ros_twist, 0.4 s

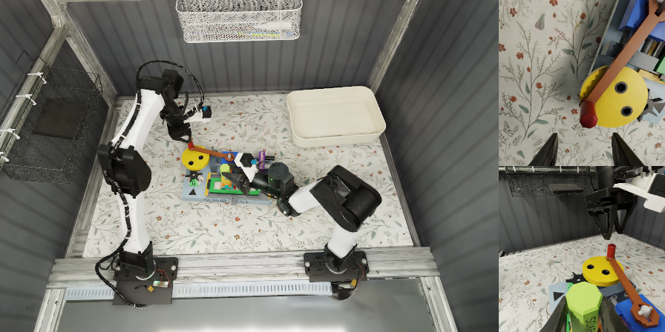R 269 31 163, 41 91 -2, 91 -41 -3, 31. L 415 176 165, 5 -16 -99, -97 -25 -1, 46. Camera -182 -48 959, 50 1 -86, -3 -100 -3

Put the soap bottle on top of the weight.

right_twist: {linear: {x: 0.000, y: 0.002, z: 0.020}, angular: {x: 0.05, y: -0.06, z: 0.00}}
right_gripper: {position: 0.065}
left_twist: {linear: {x: 0.000, y: 0.000, z: 0.000}, angular: {x: 0.00, y: 0.00, z: 0.00}}
left_gripper: {position: 0.047}
